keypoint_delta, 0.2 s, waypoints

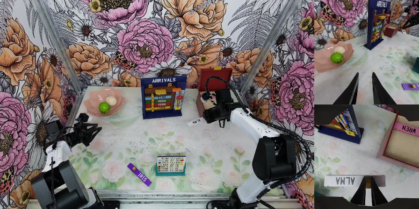R 276 743 556, -22 85 48, 91 0 42, 11. L -274 710 455, 62 35 71, 75 0 -66, 26. Camera 887, 1 76 65, 100 -2 0

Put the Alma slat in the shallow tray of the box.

R563473520536497522518497504 L500500500503500497497499503
